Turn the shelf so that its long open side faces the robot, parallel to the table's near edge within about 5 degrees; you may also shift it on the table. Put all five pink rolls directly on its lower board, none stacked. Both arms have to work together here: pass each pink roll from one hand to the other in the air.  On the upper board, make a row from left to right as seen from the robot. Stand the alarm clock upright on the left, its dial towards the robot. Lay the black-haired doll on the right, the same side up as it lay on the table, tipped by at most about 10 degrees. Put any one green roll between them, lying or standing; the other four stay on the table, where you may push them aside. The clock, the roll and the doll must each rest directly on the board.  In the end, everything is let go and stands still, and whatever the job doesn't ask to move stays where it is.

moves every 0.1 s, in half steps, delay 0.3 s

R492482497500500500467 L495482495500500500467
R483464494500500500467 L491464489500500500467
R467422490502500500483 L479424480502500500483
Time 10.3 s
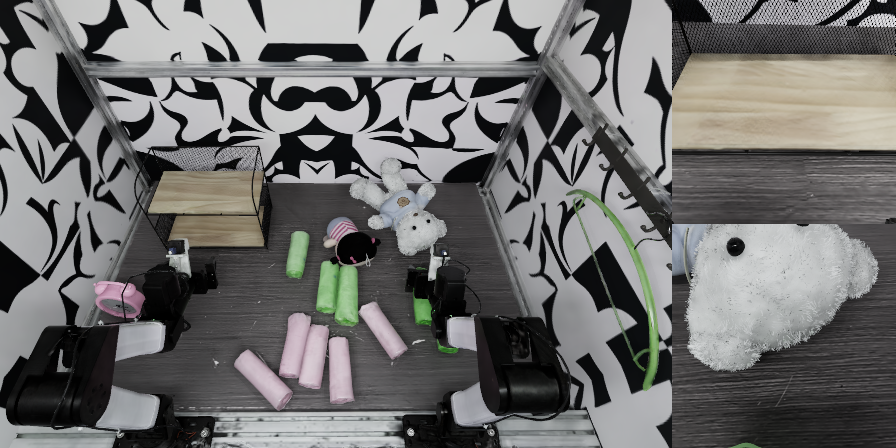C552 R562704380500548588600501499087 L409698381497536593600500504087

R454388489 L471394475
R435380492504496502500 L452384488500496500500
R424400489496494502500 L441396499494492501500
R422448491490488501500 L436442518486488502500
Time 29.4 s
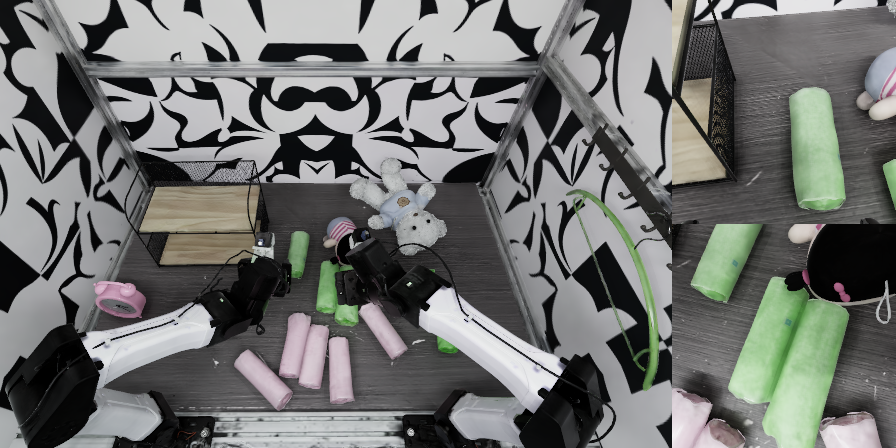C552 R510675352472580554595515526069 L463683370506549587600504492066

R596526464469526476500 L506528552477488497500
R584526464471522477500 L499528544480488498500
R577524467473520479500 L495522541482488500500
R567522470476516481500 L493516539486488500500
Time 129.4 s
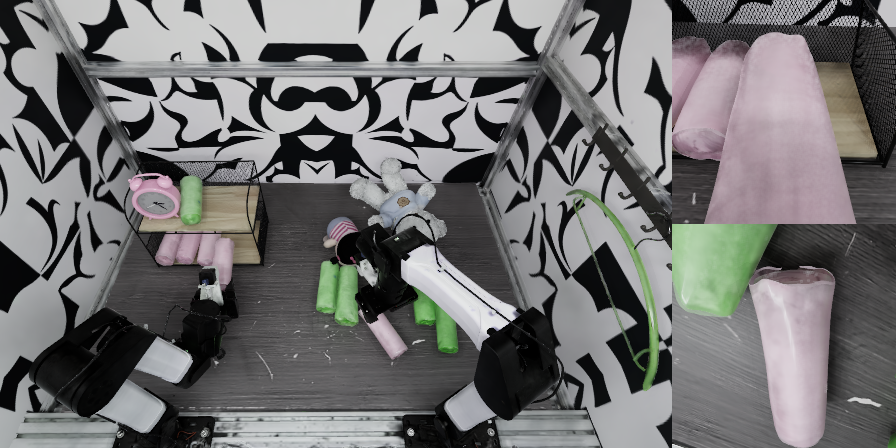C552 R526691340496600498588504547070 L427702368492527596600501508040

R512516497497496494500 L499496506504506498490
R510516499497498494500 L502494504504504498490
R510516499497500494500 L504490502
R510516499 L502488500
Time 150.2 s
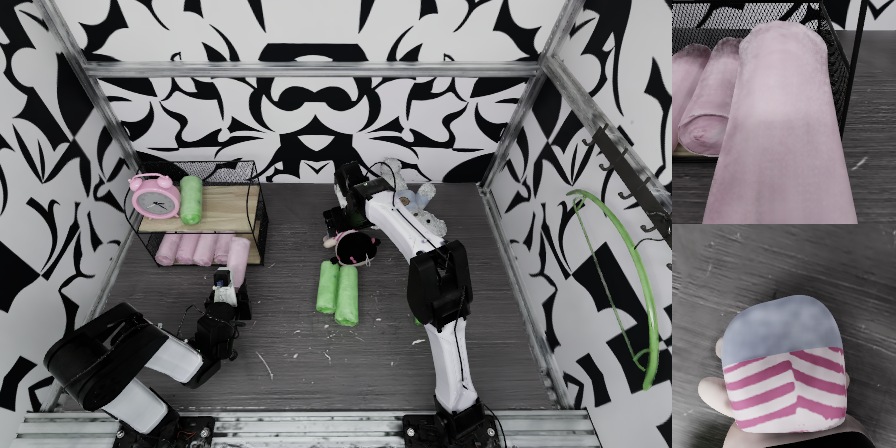C552 R507694406484591538594502534086 L436703368496526596600501504035

R489536526504488502500 L515500589505504495490
R487534526504492502500 L515504589506506497490
R488526522504494502500 L513508571504506500490
R490532521 L511514557
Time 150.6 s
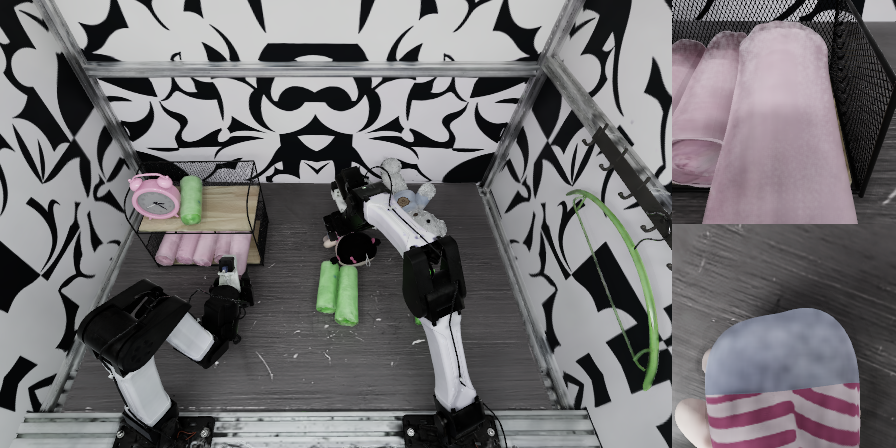C552 R506702409482592535591502541086 L435707380494527596600502506035

R490536521 L512514547
R492524519502500502460 L512516547
R495514511500500502460 L509520545
R498506504500500502460 L508510531504502498519
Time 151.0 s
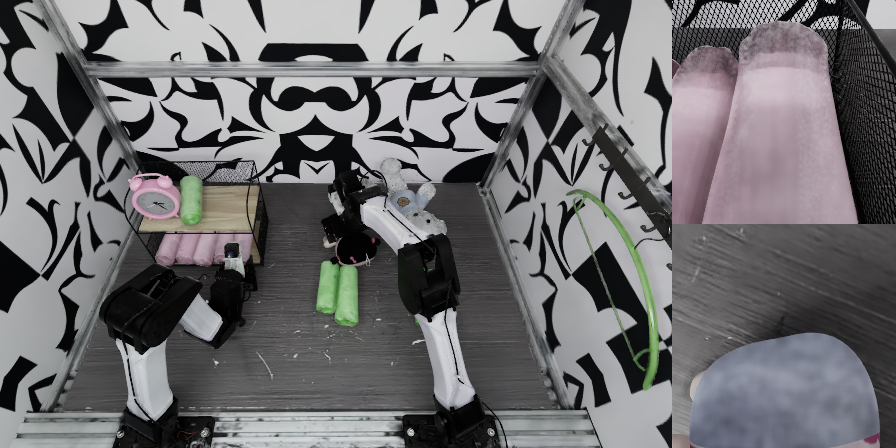C552 R505707412481592536590501544086 L436710391495527596600502505035

R500506502500500502460 L506500517504502498519
R500506502500500500460 L505492509504500498517
R500506500 L503496506
R500506500 L502500504
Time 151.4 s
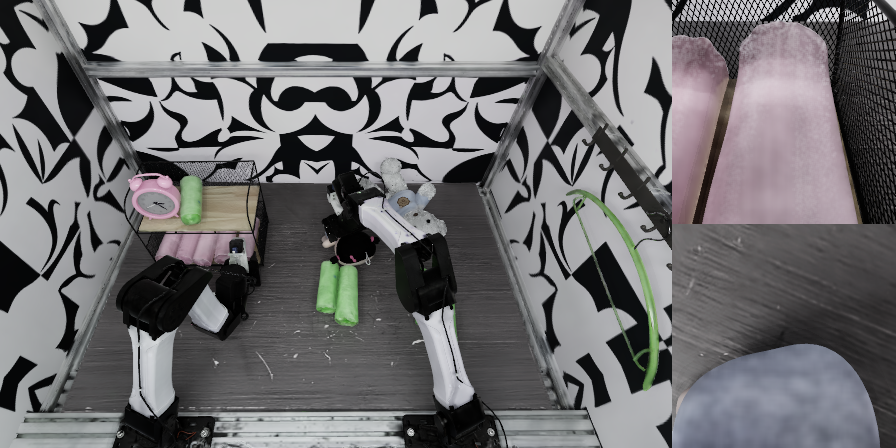C552 R504709414481591536590501544074 L437713396495527596600502504044

R502506500 L502500504
R502506500 L502500504
R500506500 L502502504
R501486494 L502492486
R501466490 L504482465
R502438482 L501470439
R501412476 L501456425
R501394472 L501450421
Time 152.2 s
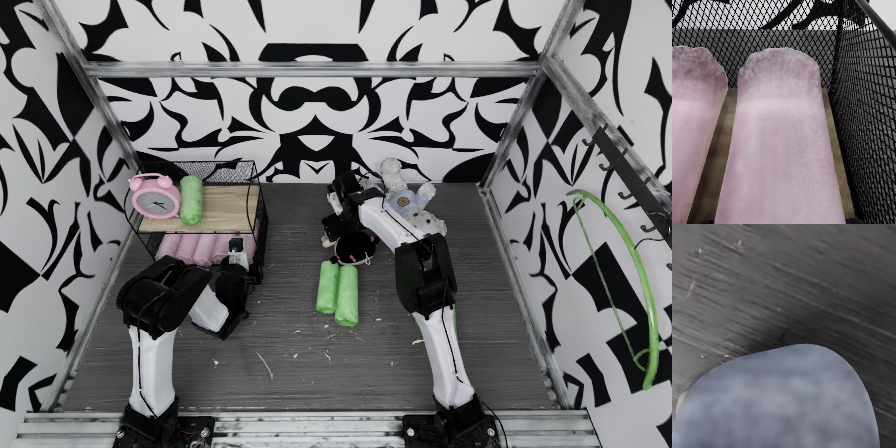C552 R504709414481591536590501544074 L437713396496526596600501504053

R496370452502506502490 L479448426484498498533
R490352435502510502490 L457450431466496500533
R489374439502510502490 L460472452466496500517
R473404429504516502490 L463506458458498503500
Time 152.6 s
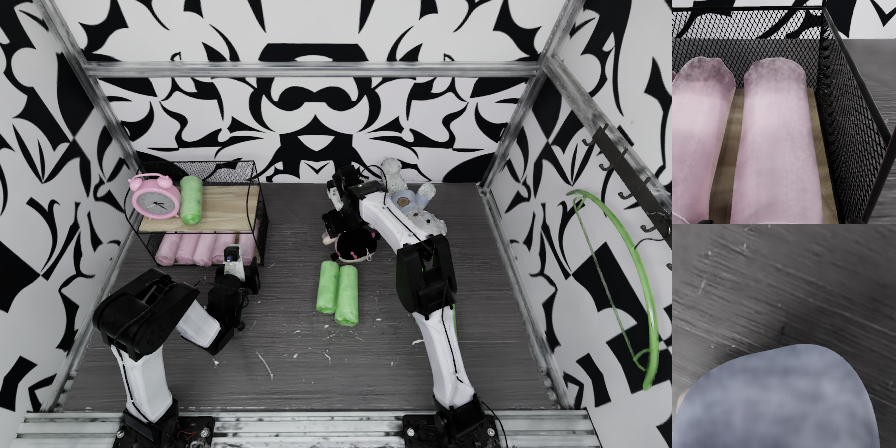C552 R504703413481592535590502544074 L438705385498524597600501502061

R470446417502524502490 L467550462445502509500
R468474403500530498490 L463540462440504507500
R475478428502526500490 L474514471458504503500
R472468439506528503490 L478502470460504501500
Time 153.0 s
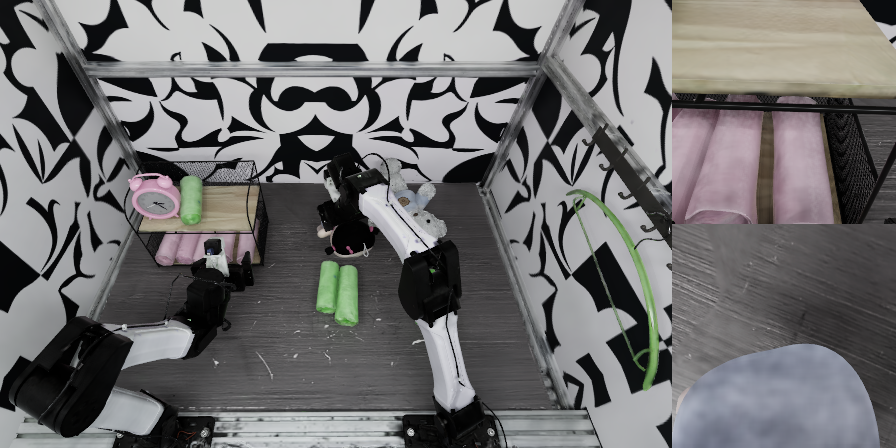C552 R501689406481591537591502541074 L432692379496530595600499504086

R475462441510534503490 L477510462456504501500
R473462427510538503490 L467502460452504502500
R477460440510530503490 L476498467464504500500
R474464439508530503490 L478498464462504501500
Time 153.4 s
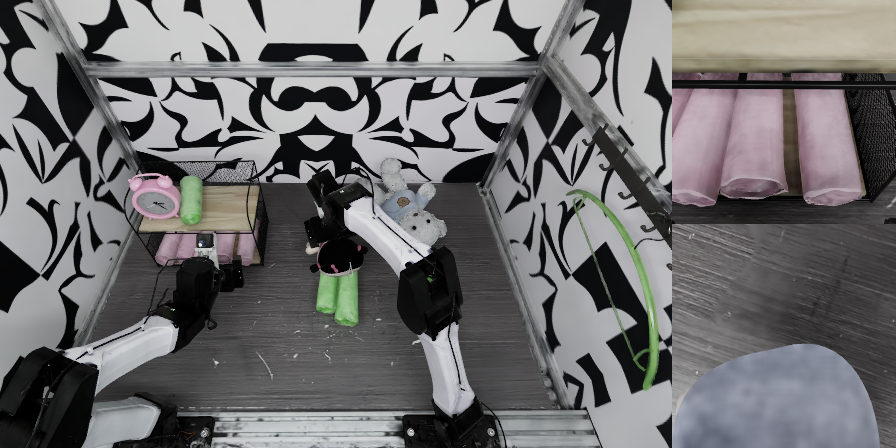C552 R494691393487593534595501532074 L427691376496546589600501504086

R480468436508534503490 L477502458456506501500
R481474424506538501490 L469490457454506500500
R490474433506530499490 L477488462466504500500
R480480438506526499490 L481490456466506500500
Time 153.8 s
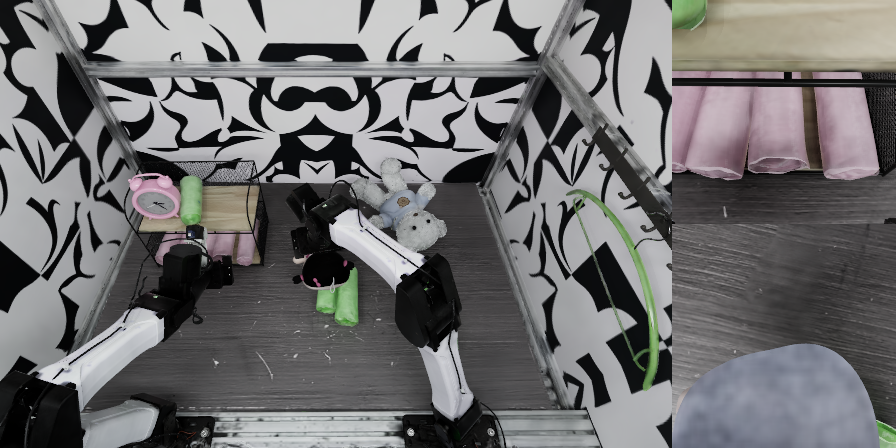C552 R487689384490592537598502521074 L422688374496558581600501504086

R477490444506526499490 L480496452460508501500
R467498442506528497490 L470484453458506499500
R476498455506522497490 L480486464468504500500
R468512466505516495490 L491504461470506500500
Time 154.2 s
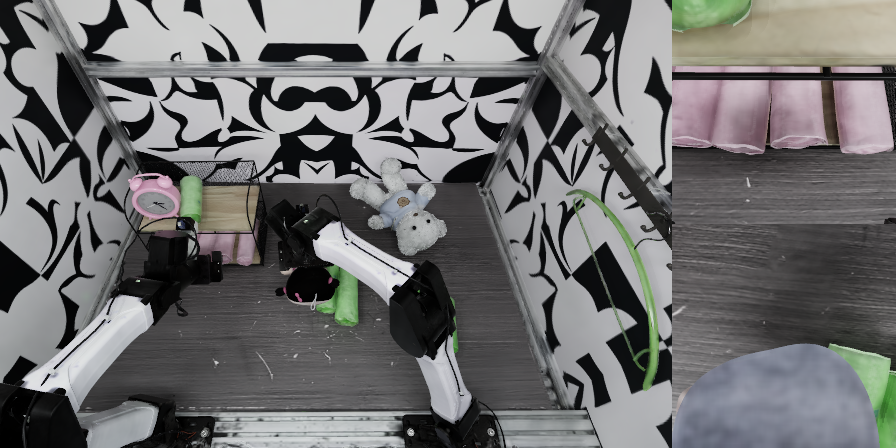C552 R481690375494592539599502511074 L418684372497569572600501503086

R465528476503514496490 L497516460470506500500
R451540480503512494490 L492510465472504499500
R465530480503510494490 L493500475480504498500
R469536476503508494490 L497500478486504498500
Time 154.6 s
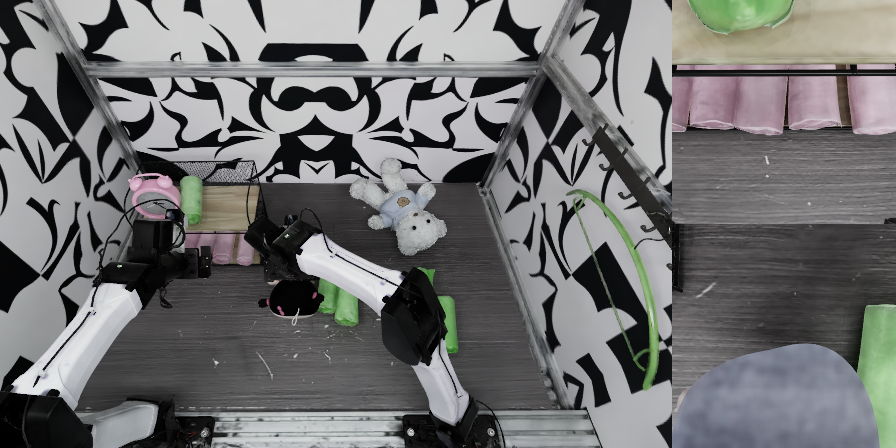C552 R473691368495591540600503505074 L414680369497576565600502502086

R475540477505508495490 L502506480488504499500
R486548486505508495490 L504506481490502499500
R493560489506506497490 L502504484490502499500
R505564489505506495490 L502504486492500499500
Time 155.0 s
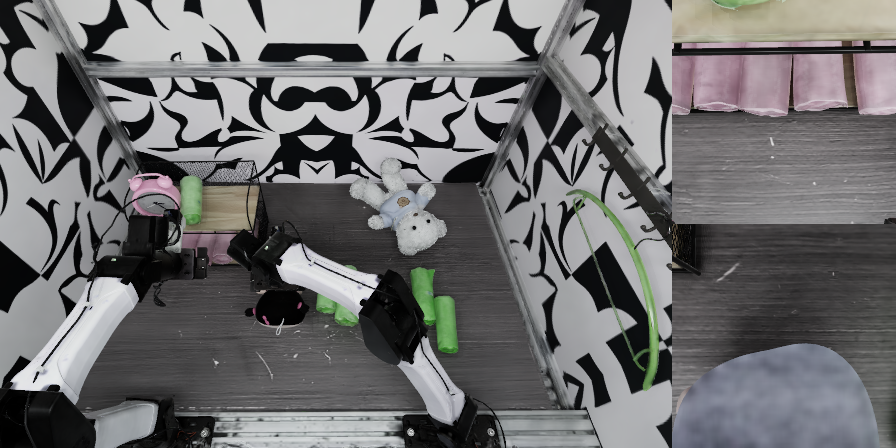C552 R465698365497592539600502503074 L412680367498580560600502501086

R511566491505506495490 L503502488492500499500
R507540495508504497514 L503502488492500499500
R503520496508504497513 L503502488494500499500
R503510496506504497512 L503500488494500499500
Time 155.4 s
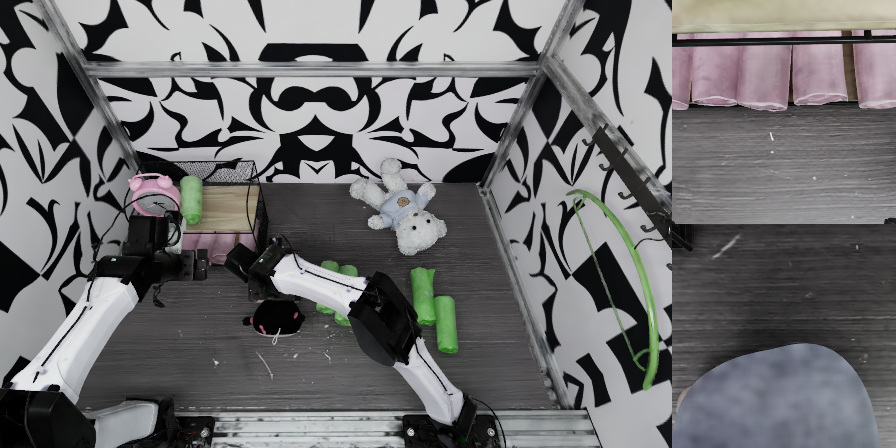C552 R464707363498592539600502502074 L412680367498581559600502501086

R509508493503504496500 L503500488494500499500
R511508493503504494500 L503500490494500499500
R513510490503502494500 L503500490494500499500
R513510490503502494500 L503500490494500499500
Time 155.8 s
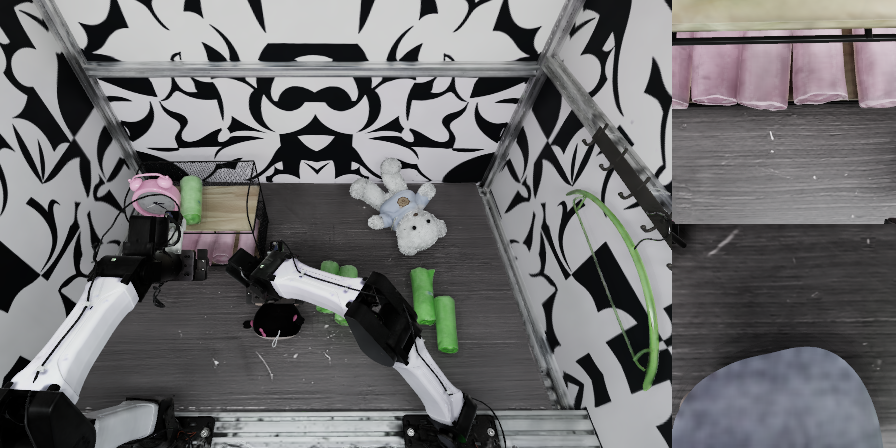C552 R463710364496591540600503501086 L412680367498581558600502501086

R513510490503502494500 L503500488494500499500
R512486486503502494500 L503500488494500499500
R512462482503502492500 L503500490
R511434476503502492500 L503498492
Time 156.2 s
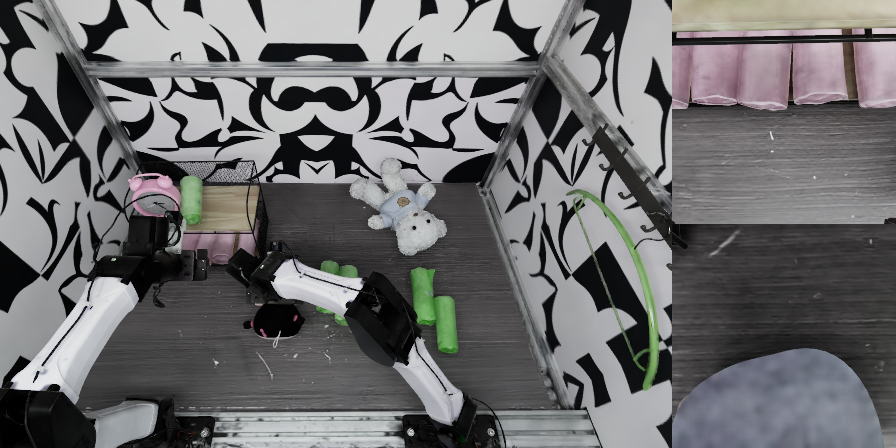C552 R463710364496591541600504501086 L412680367498581558600502501086

R507408475503504494500 L503498492
R511396473503504494500 L503498494
R543406473503504492500 L517502490
R575420471503504490500 L529504486494500499500
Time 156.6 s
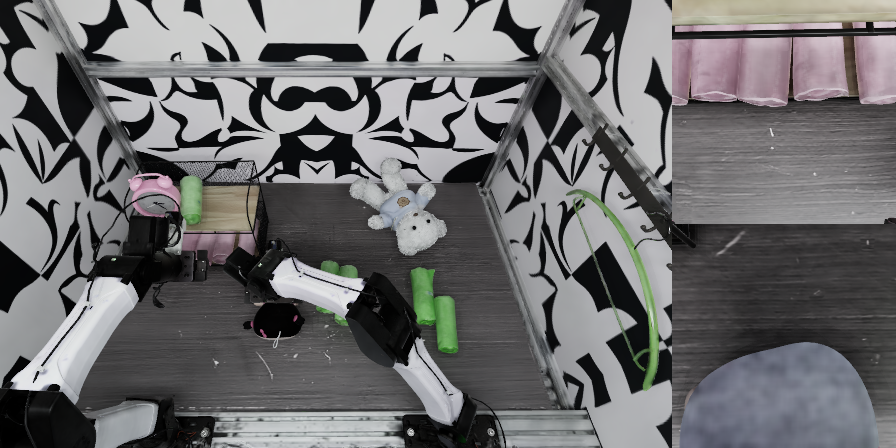C552 R462706363496591540600503502086 L412681366498582558600502501086

R589432473503504488500 L532506484494500499500
R601438482505504491500 L548514478492498499500
R606450491507504495500 L557520475492494501500
R619464498509504493500 L569526472490494501500
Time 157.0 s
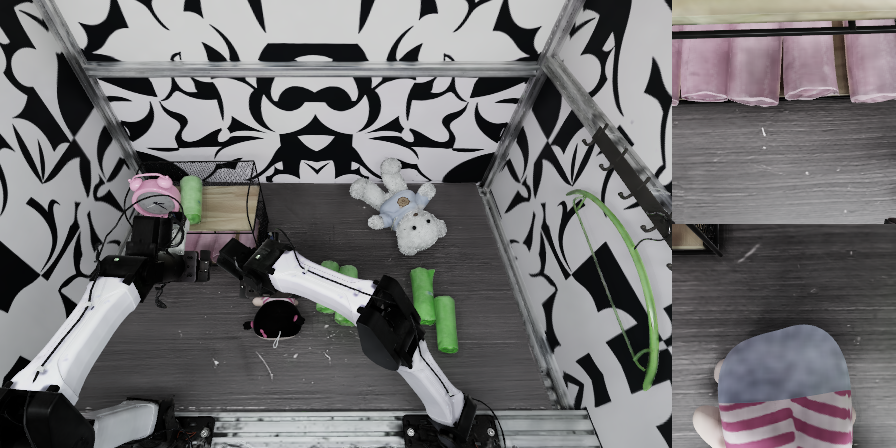C552 R464695360496592540600503502086 L415681366500582557600501499086

R587470502510502497500 L543528475490490503500
R577468505512500499500 L537532473488488503500
R579470503512498501500 L543534471488486503500
R597472500510500499500 L560538465487488506500
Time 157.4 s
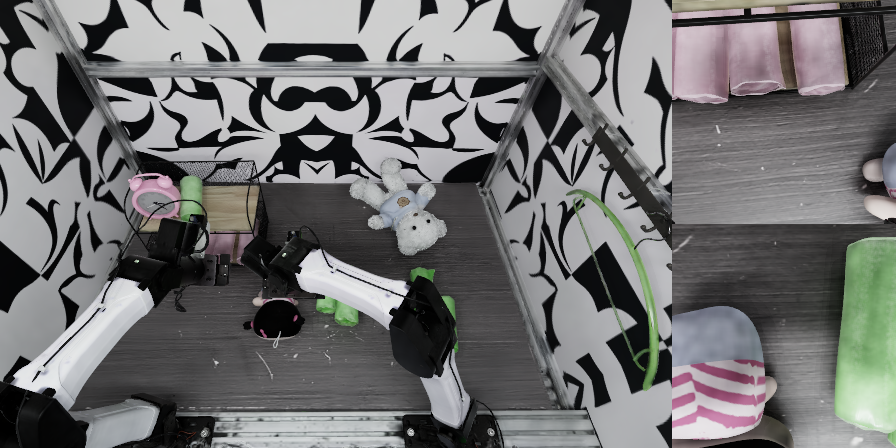C552 R478691357499592539600501500086 L427681364503582557600500494086

R579470503510500499500 L545534468489490505500
R575468501510500501500 L539530473491486505500
R578476497508498499500 L542522477493486505500
R596482492508498497500 L559526473493488505500
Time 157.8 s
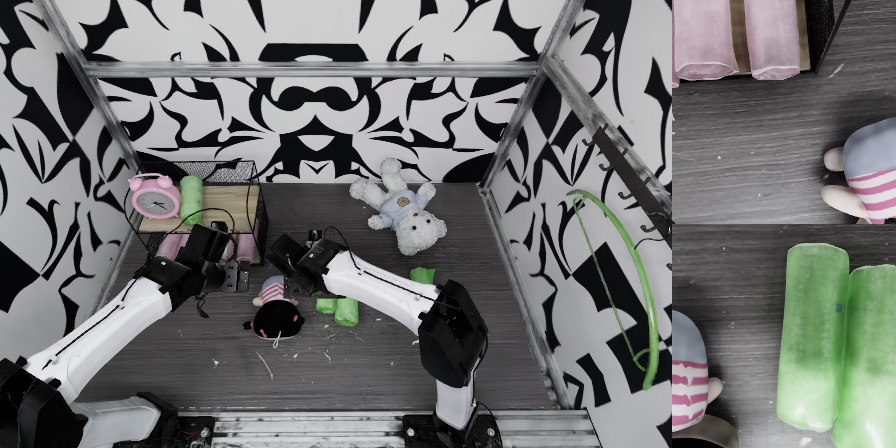C552 R490689358499591541600501500086 L438685361504584554600499494086

R578480495506498499500 L544516479493490505500
R574478495506498499500 L540512483495486505500
R576480493506496499500 L540510483497486504500
R591486489506496499500 L556516479495488507500
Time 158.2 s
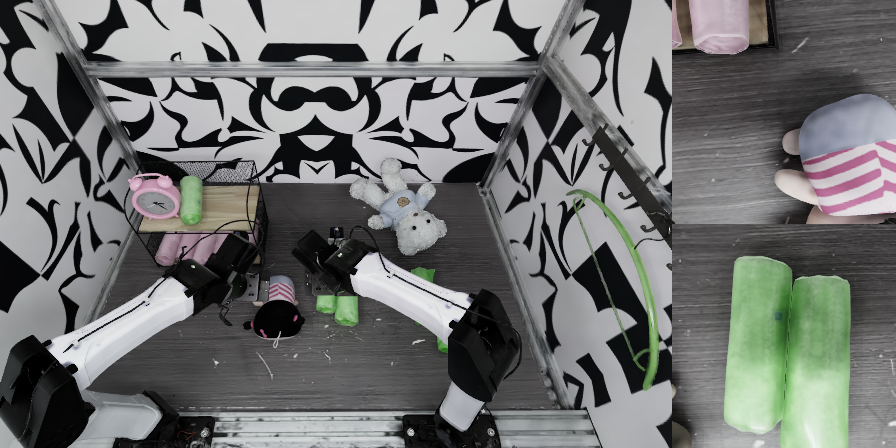C552 R502687358500590544600501499086 L449690357503586550600500494086

R575486489 L538516479495490507500
R563484490506496499500 L518512486497488506500
R553488492504496500500 L503506490499488506500
R557494489 L501502492499490508500
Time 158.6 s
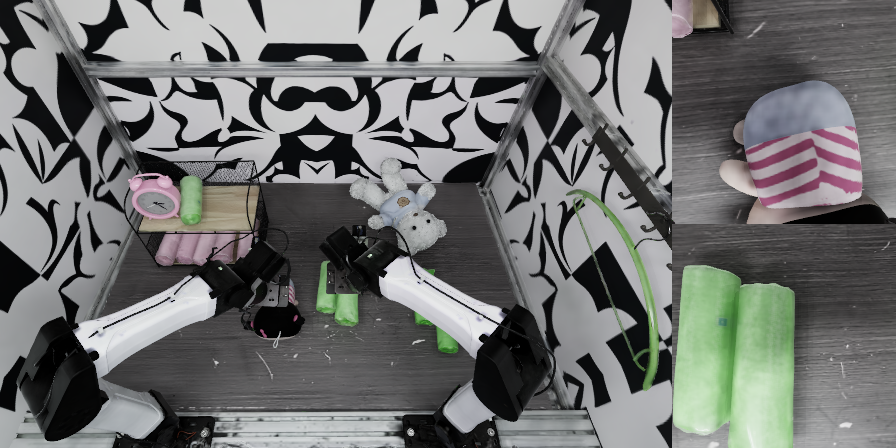C552 R514685358499589545600501498086 L460692355503587548600499495086

R557494489 L503504492499494508500
R545492489 L501504492497494508500
R535496486 L495504493497494508500
R529498486 L491502493499494508500
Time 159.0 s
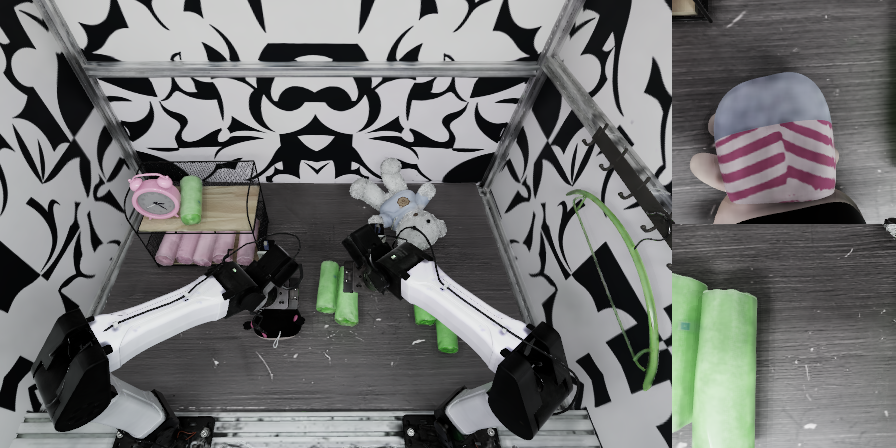C552 R522683359499589546600502499086 L464693354502588548600498498086

R527498487504496498500 L487502493499496508500
R527496489 L487502493499496510500
R529496488 L485502494499496510500
R529494490 L485502494499496510500
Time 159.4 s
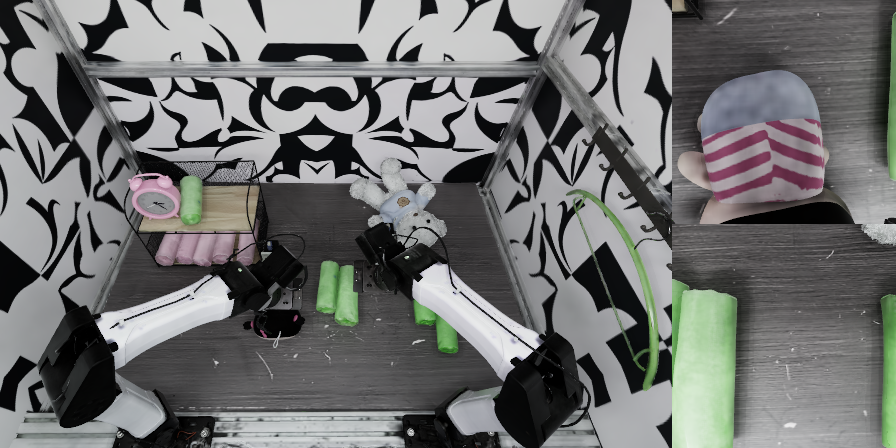C552 R527682359499589546600502500086 L465693354503588547600498499086

R525496489 L485502494499496508500
R517498488 L485502494499496508500
R510500487 L485502494499496508500
R511500489 L485502494499496508500
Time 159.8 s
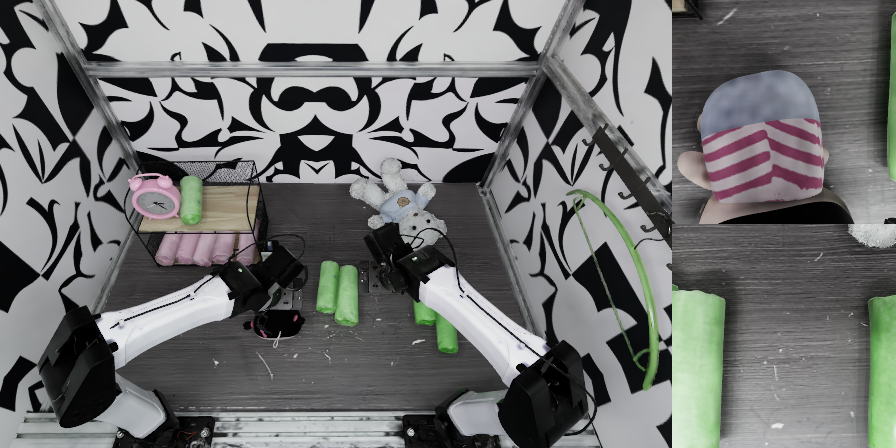C552 R530682359499588547600501500086 L465693354502588548600498499086

R511500489 L485502494499496508500
R511500489 L487502493499496508500
R511500489 L491502495499498506500
R511500489 L494502497
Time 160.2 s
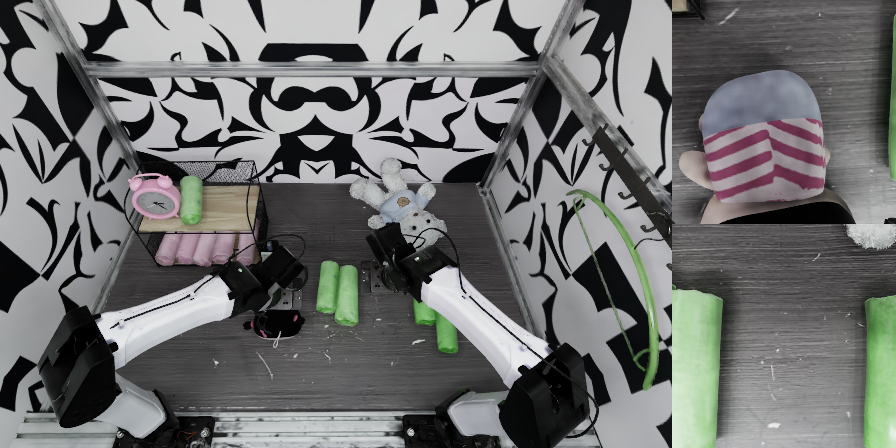C552 R530682358498588547600501501086 L465693353502588548600499499086

R511498489
R509498491
R505498495
R504502498
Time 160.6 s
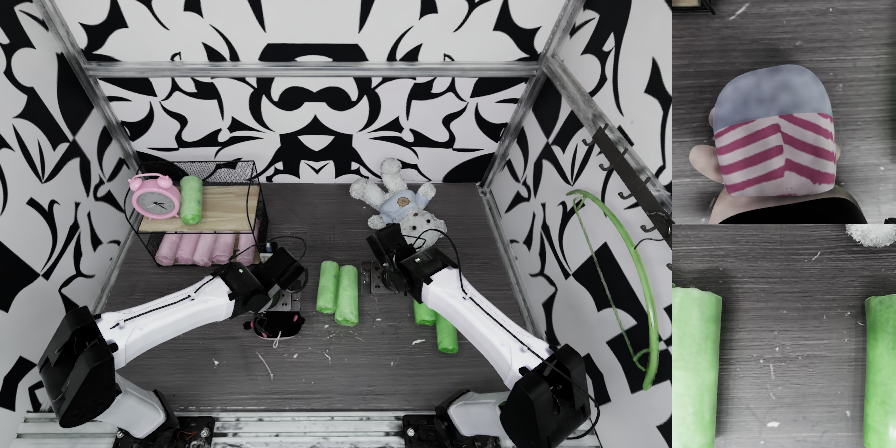C552 R531682358498588547600501501086 L464693353499588547600501500086

R504502498
R504502498
R504502498
R504502498
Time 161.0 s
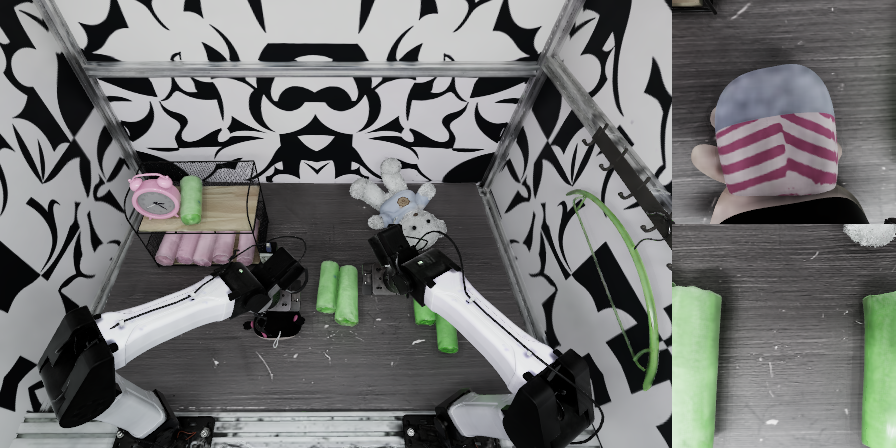C552 R531682357498588548600502501086 L463694353499588547600501500086

R504502498
R504500500
hold
R502498500
R502498500
R502498500
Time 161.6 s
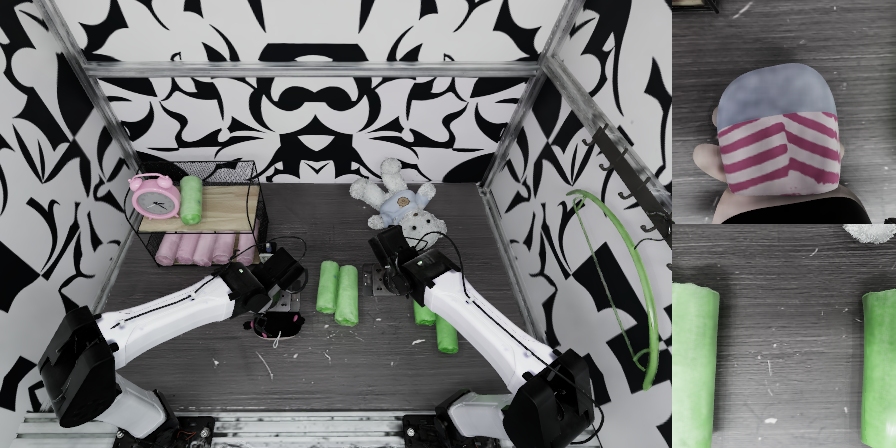C552 R531682357498588547600501501086 L463694353498588547600502500086

R502498500
R502498502
R502496502
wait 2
L496514519500494500500
L492530535500486500500
L490548548500484500500
L487556556502482498500
L492554551503488496500
L495556545505492495500
L496558535504496498500
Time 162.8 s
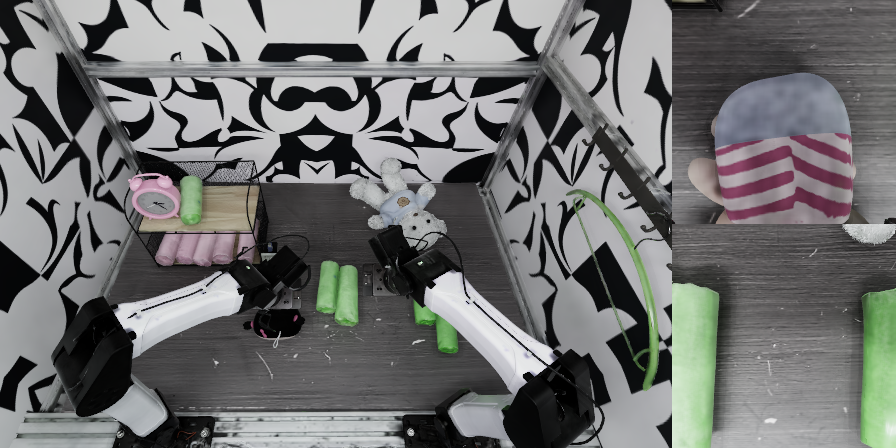C552 R531682357498588547600501501086 L462699356494589545600504505086

L493562527
L494546519502500500460
L493528511502502498460
L494516503500502498460
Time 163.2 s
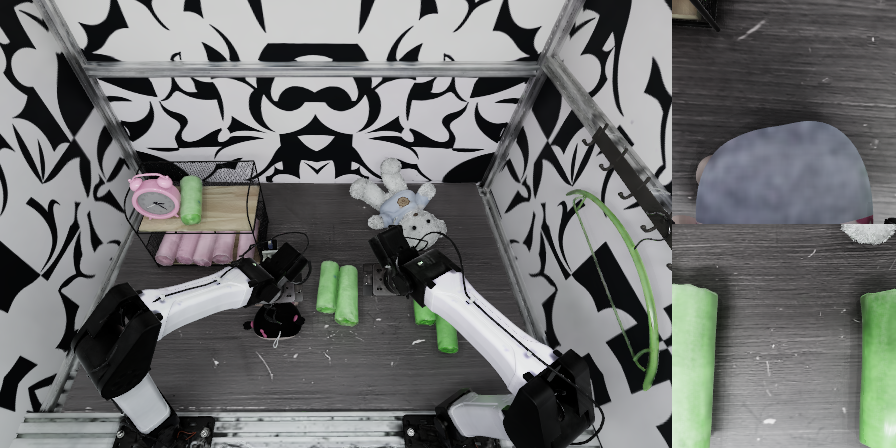C552 R531682357499588548600501501086 L462707363493588546599502511086

L492516499498502500460
L492516497498502500460
L491494491
L492474485
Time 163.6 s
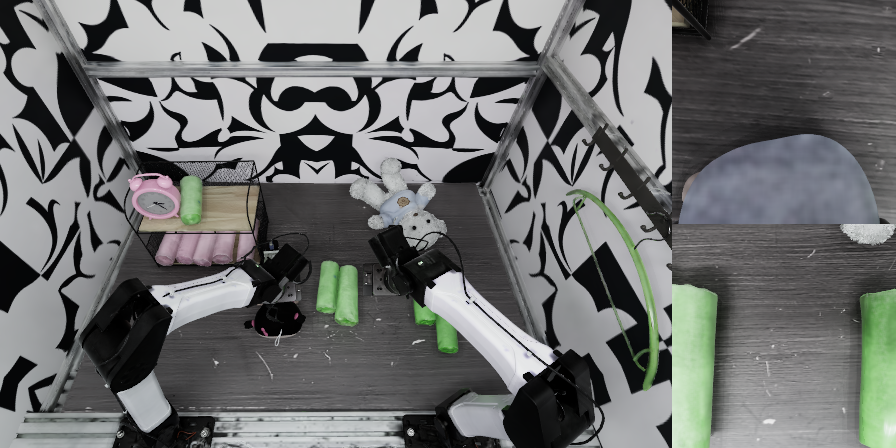C552 R531682357499588548600501501086 L462709365493588547599501511074

L493430475
L496386464
L492350467
L484338466502502498490
L439360479500504502490
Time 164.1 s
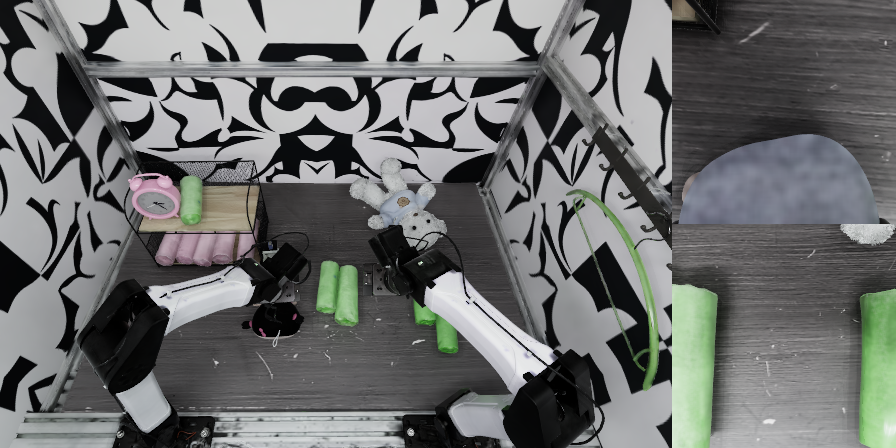C552 R531682357499588548600501501086 L462706364492589546599503511074

L402388492497508506490
L377406503495512509490
L376406511497516506490
L393402513498524502490
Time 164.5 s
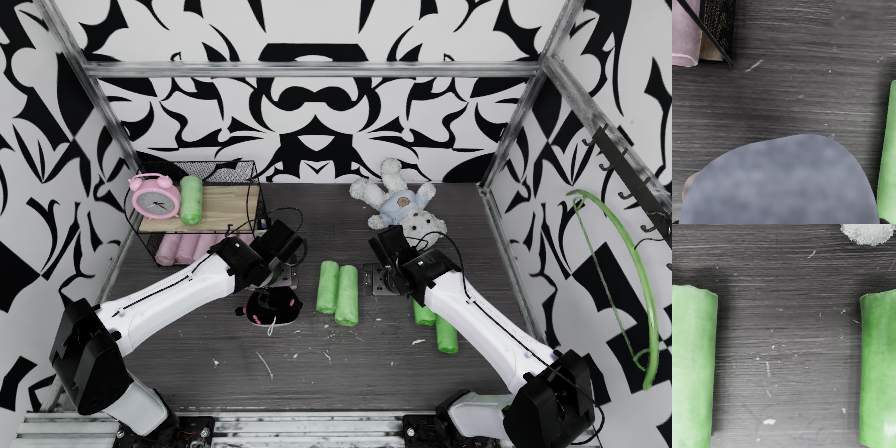C552 R531682357499588548600501501086 L461682362497587550600499509074

L403400514500528500490
L425420527500528498490
L448440538500528498490
L468458548500526498490
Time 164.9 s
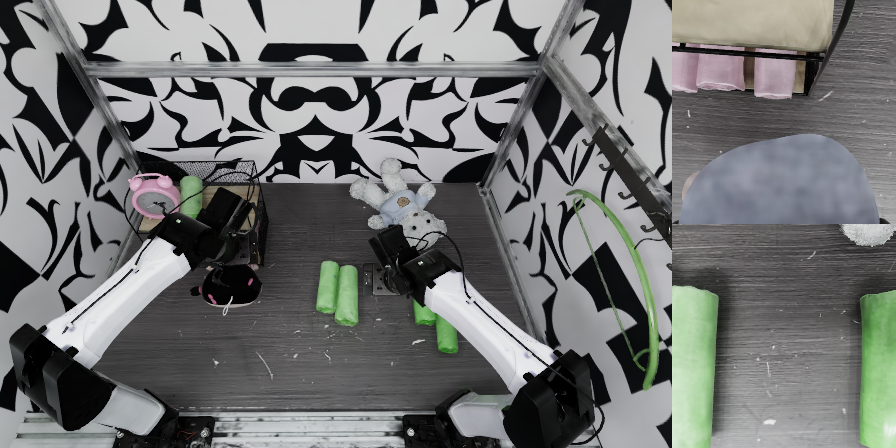C552 R531682357499588548600501501086 L440667367493586550600502510074

L488484536498522498490
L500500548498518498490
L507504560500516496490
L508500584505512495490
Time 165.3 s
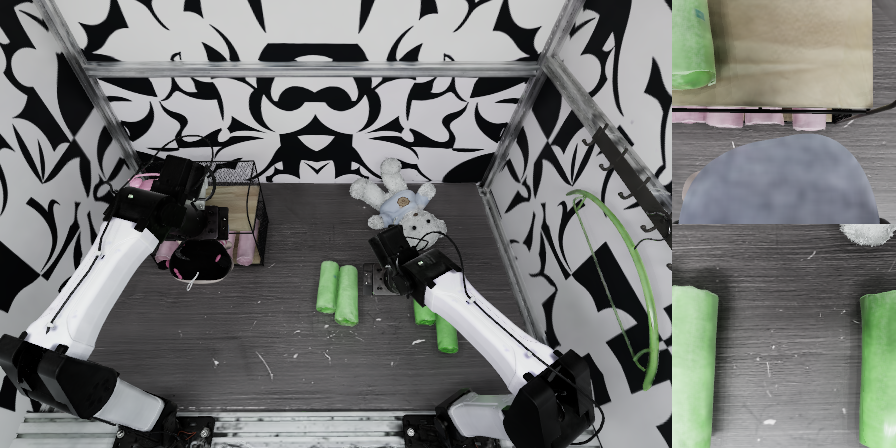C552 R531682357499588548600501501086 L428655375496585552600502504074

L506498570505510495490
L509496571509508495490
L510492579511508493490
L507490594513506492490
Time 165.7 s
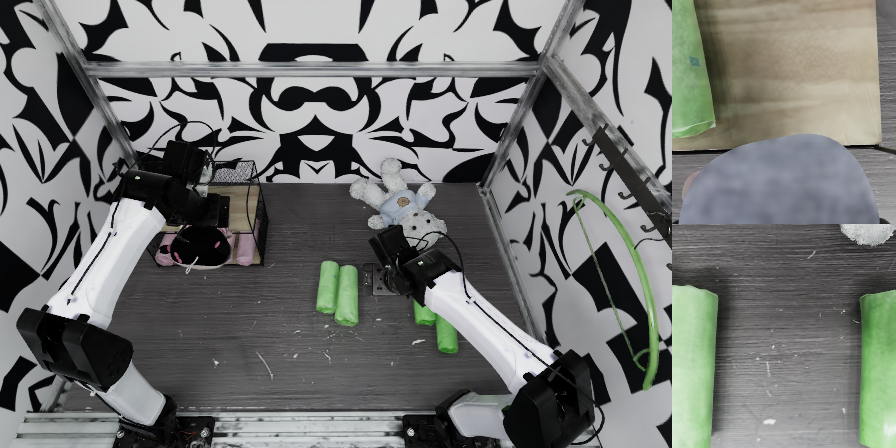C552 R531682357499588548600501501086 L427657384497586550600504500074

L505494578511506493490
L507498574509506495490
L508494566509506495490
L508490568509506495490
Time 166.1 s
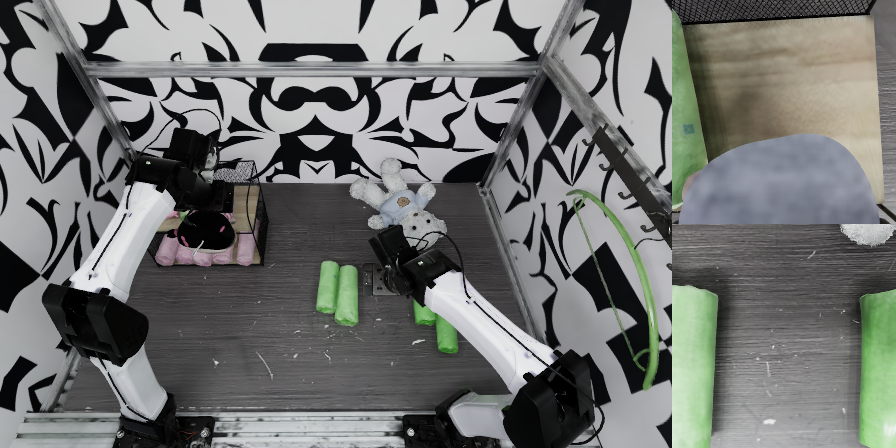C552 R531682357499588548600501501086 L428658396498585552600503499074

L505496558507506495490
L502500546503506496490
L502500530503506496490
L503500524503506496490
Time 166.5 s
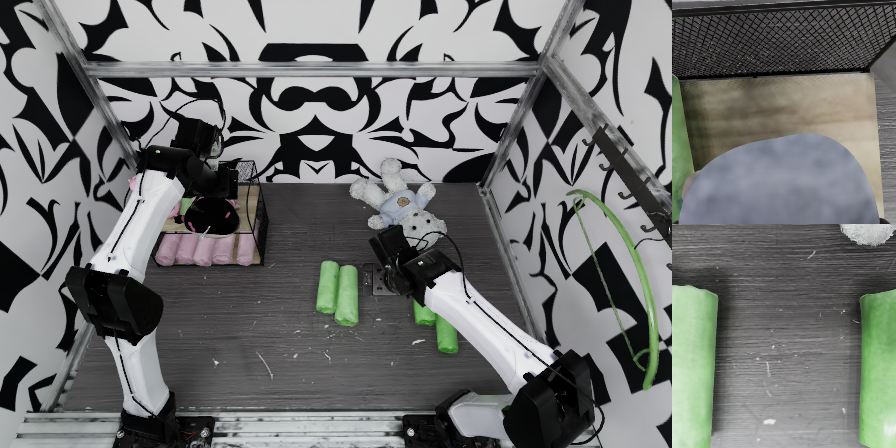C552 R531682357499588548600501501086 L428658407498583555600503499074

L502500520502506496490
L503498526503506496490
L503500528503506494490
L503504524502506496490
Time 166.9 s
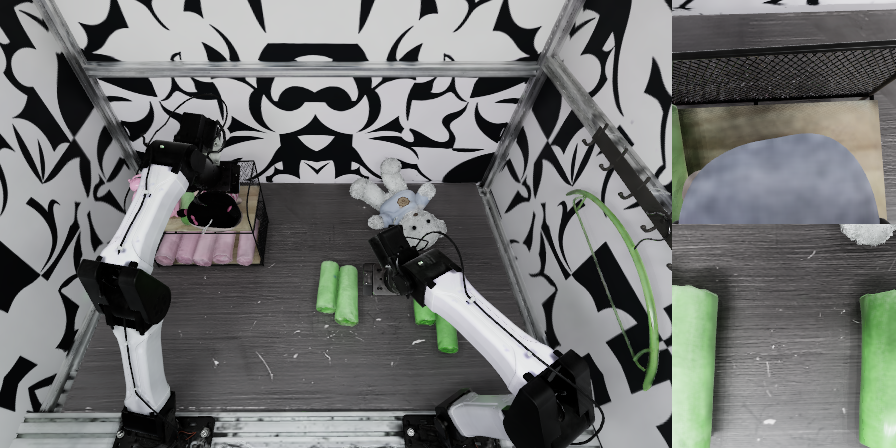C552 R531682357499588548600501501086 L428659411498583556600503499074

L503502522502506496490
L502500518502506496490
L501500512502506496490
L501498508502506496490
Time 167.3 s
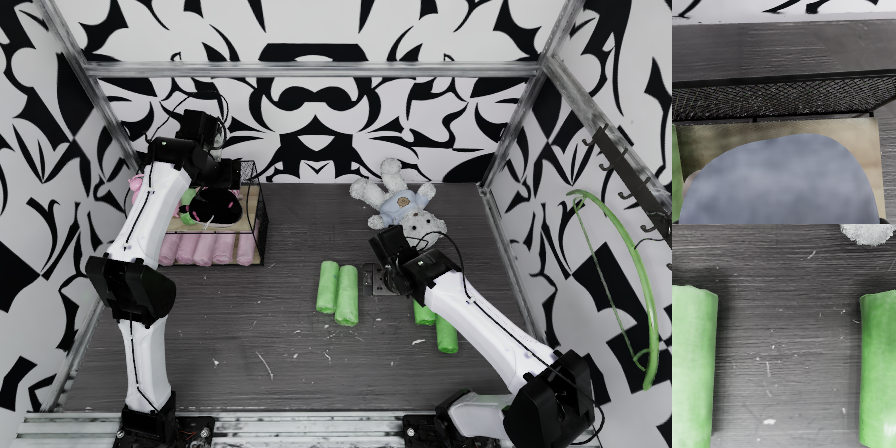C552 R531682357499588548600501501086 L428659414498582557600503499074

L501498506502506496490
L503498508502506496490
L503498508502506496490
L503498508503506494490
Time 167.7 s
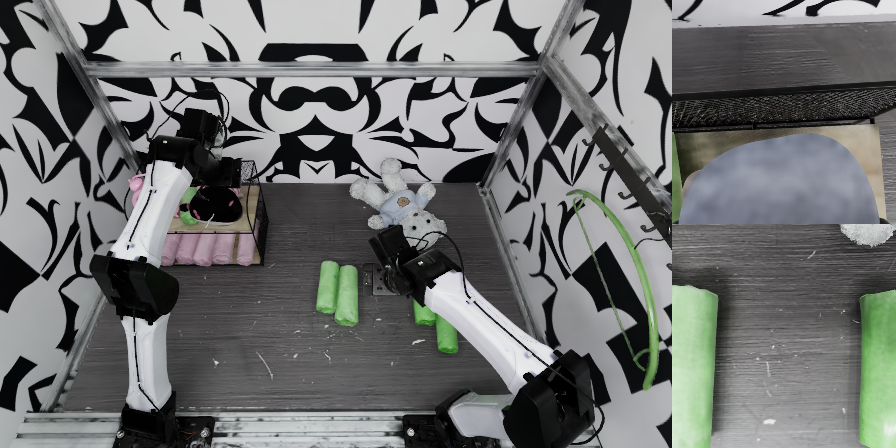C552 R531682357499588548600501501086 L428659415498582557600503499074

L503500508501506494490
L503500508502504496490
L501500508502504496490
L503500508503504496490
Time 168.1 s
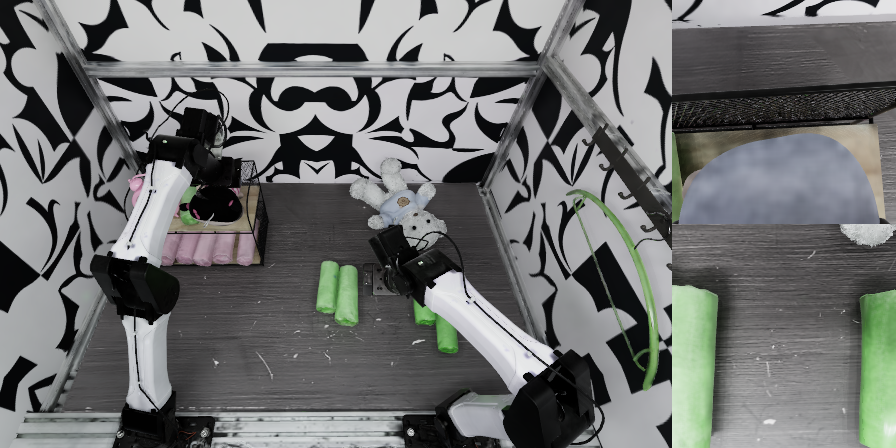C552 R531682357499588548600501501086 L429659415498583556600503499074

L503500508503506496490
L503500508503506496490
L503498508503506496490
L503494508503504496490
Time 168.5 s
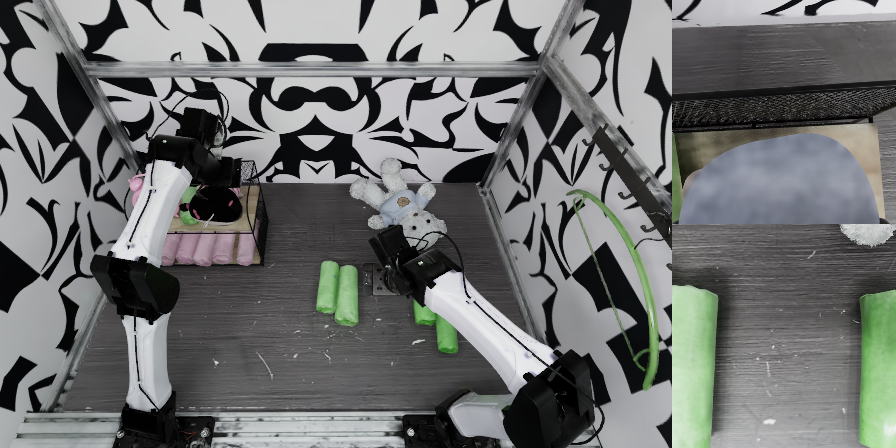C552 R531682357499588548600501501086 L429659415498583556600503499074

L503496508503504496490
L503494508503504496490
L503494508503506494490
L503494508503506494490
L503496508503504496490
L503496508503504496490
L503496508503504496490
L505496507503506496490
L505494507503506496490
L505496507503506496490
L505496507503504496490
L509508509501506494490
L515522508497506494490
L519534508493506495490
L523548507491504495490
L523558507487504495490
L527558505487504495490
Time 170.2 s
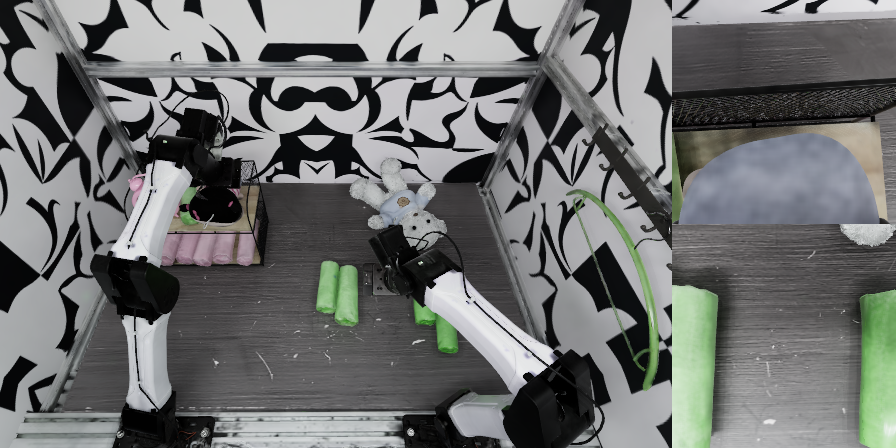C552 R531682357499588548600501501086 L428660415498583556600503499074

L523542507491504495514
L517526504495504495514
L514518502497502494512
L514516502497504494500
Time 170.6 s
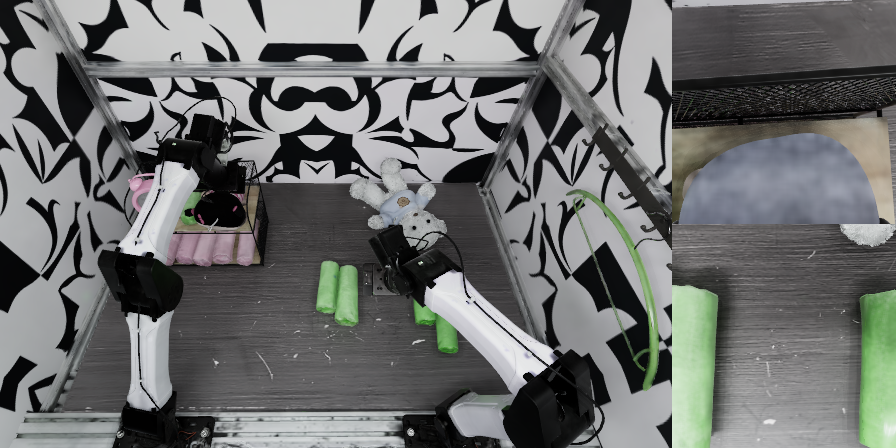C552 R531682357499588548600501501086 L430666416498586551600504498074

L514516502497504494500
L516516502497504494500
L512494497505504493500
L507472493511504495500
L502442486521504493500
L498406484533504492500
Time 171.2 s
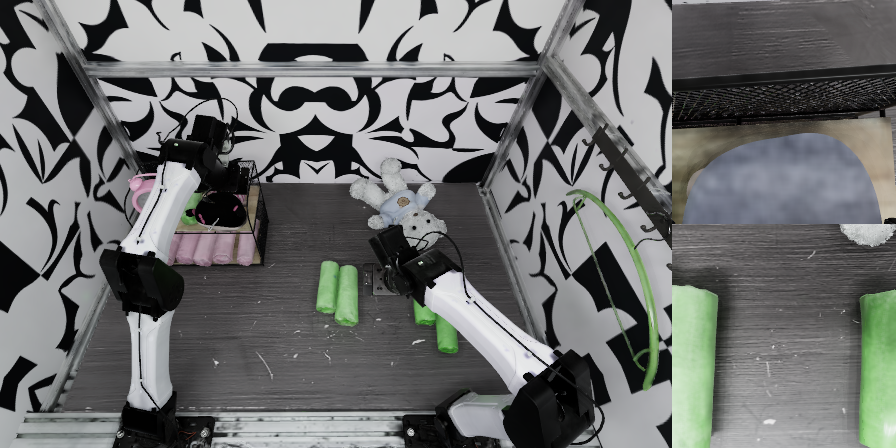C552 R531682357499588548600501501086 L430667416498586551600504498086

L492378467541504493500
L489364457547504492500
L487380445546504494500
L487402441542504497500
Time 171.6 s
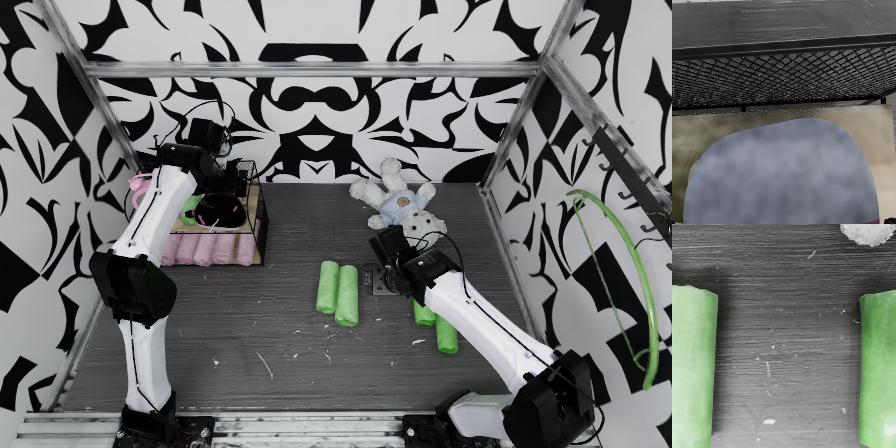C552 R531682357499588548600501501086 L429664413498584554600503498086

L487424439538504497500
L493444461530504498500
L493456457532504498500
L490464449534504498500
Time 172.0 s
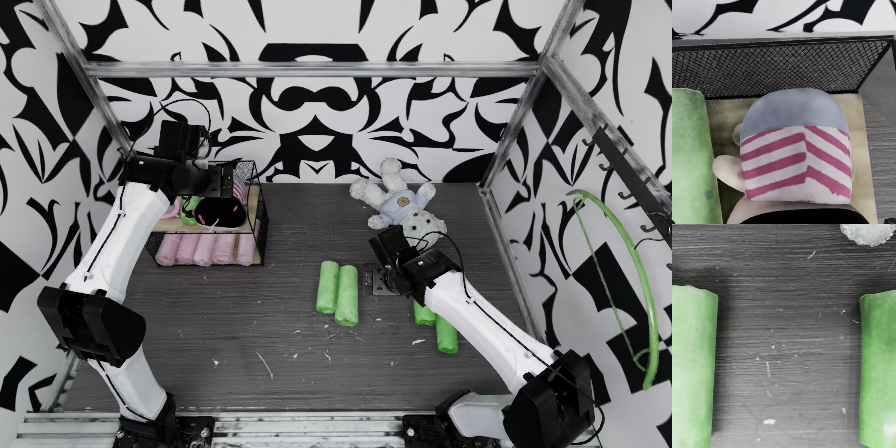C552 R531682357499588548600501501086 L426649402499574568600502499086

L483474429534502500500
L488460449532502498500
L487454455536502498500
L489464459534502498500
